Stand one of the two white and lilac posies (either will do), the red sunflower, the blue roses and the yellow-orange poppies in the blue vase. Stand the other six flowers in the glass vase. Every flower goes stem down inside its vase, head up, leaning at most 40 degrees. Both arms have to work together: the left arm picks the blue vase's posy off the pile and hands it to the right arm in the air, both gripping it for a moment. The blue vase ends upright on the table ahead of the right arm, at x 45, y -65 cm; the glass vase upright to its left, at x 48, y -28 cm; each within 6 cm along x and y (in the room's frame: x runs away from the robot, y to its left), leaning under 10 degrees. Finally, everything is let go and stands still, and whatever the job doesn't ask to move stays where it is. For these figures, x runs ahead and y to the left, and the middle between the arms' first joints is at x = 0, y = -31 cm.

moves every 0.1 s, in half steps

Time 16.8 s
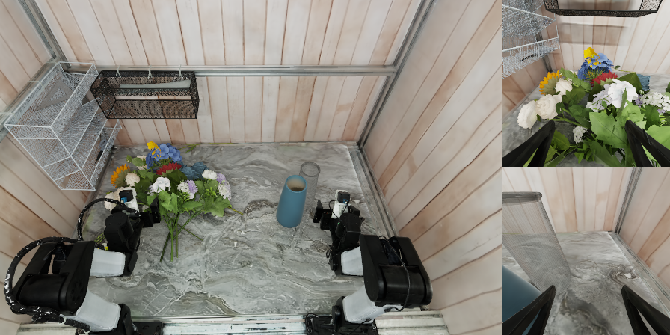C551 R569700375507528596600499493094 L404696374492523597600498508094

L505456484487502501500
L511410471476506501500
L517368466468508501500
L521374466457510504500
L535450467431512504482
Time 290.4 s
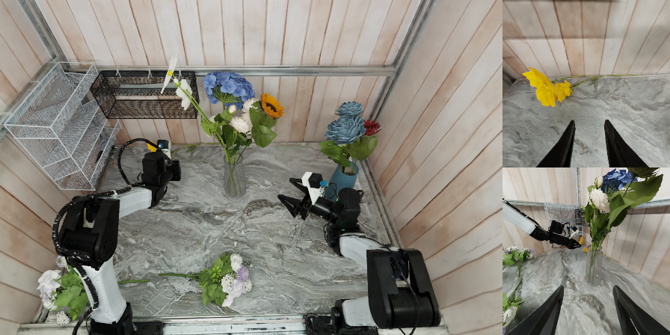C551 R523669368416501555555502584070 L423694416501544590600501499038

L500504507
L501504503
L499502502
hold
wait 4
L502500508507488493500
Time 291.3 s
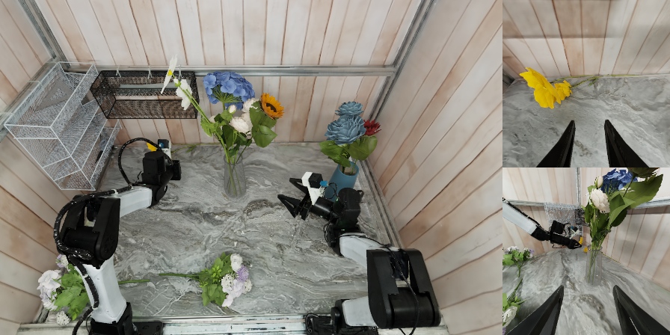C551 R523669368416501555555502584070 L423695417501544590600501499038

L501502517512476484500
L504502524519466477500
L504494528524460473500
L506482532528458470500
L500474533532454468500
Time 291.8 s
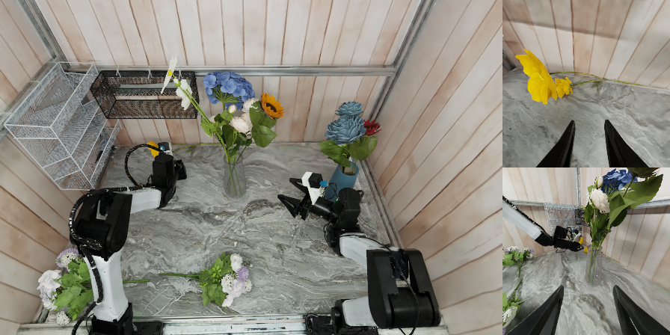C551 R523669368416501555555501584070 L423700421490540591598488516038

L496472533532452468500
L495478527532452468500
L494482525532452468500
L493486522530452467500
L494488520530452467500
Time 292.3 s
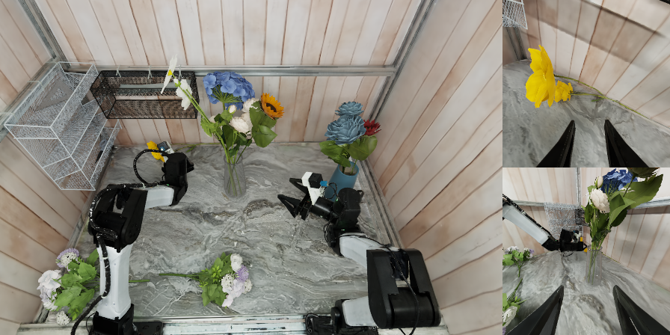C551 R523669368416501555555501584070 L424699427472529591587468537038

L494488517529452469500
L495490516529450469500
L494494513526452469500
L493500512525452468500
L493508507519452469500
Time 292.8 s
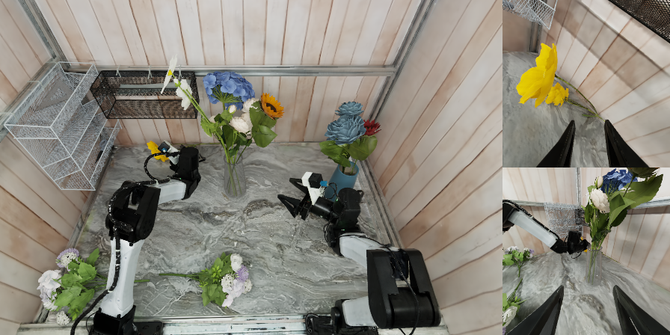C551 R523669368416501555555501584070 L424696434454520586567445549038

L493516507518452471500
L495522504515452472500
L496528500513452472500
L495530497513454472500
L485532502508462479500
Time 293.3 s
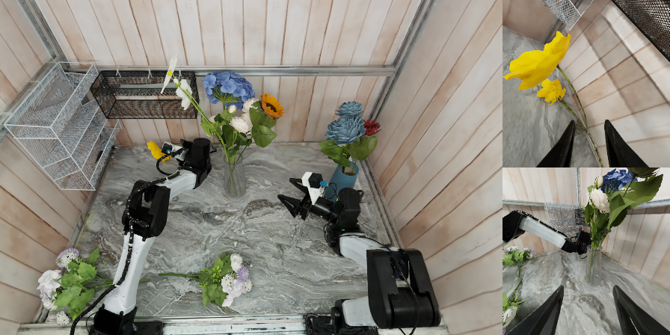C551 R523669368416501555555501584070 L424696440437519575541425553038

L472536506501470487500
L463540510496478495500
L461540509491486499500
L455536507491488504500
L466528502491490504500
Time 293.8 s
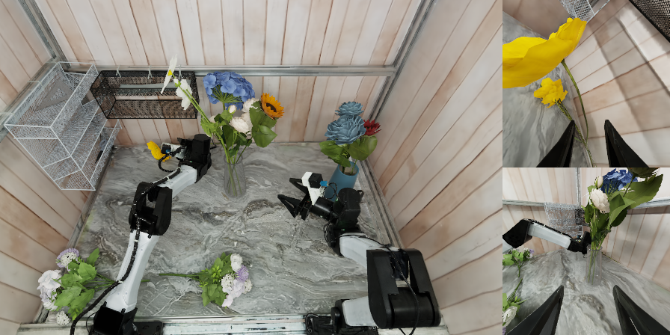C551 R523669368416501555555501584070 L419700445432521570532422554038

L476522504492494505500
L486520503492496505500
L488520504491498504500
L485522505491498504500
L483524504490498505500
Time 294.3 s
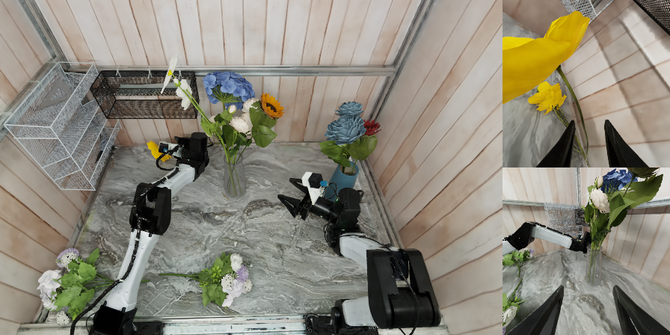C551 R523669368416501555555501584070 L417700447431520569530421553038

L483524504490498505500
L486526503490500505500
L492524502488500504500
L497520498490500505500
L498518496491500504500
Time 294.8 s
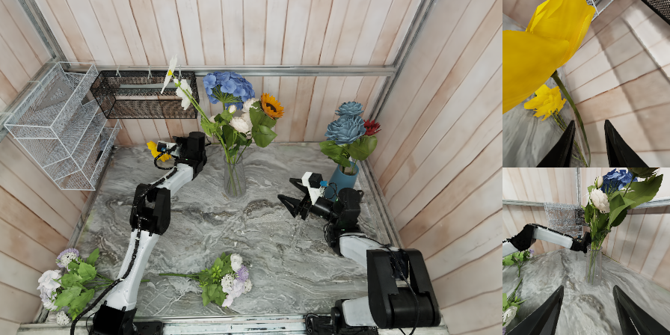C551 R523669368416501555555501584070 L414701448431520569530422554038

L500518493491500504500
L500518493491500504500
L500518493491500504500
L500518493491500504500
L499516494493500503500
L499514494493500503500
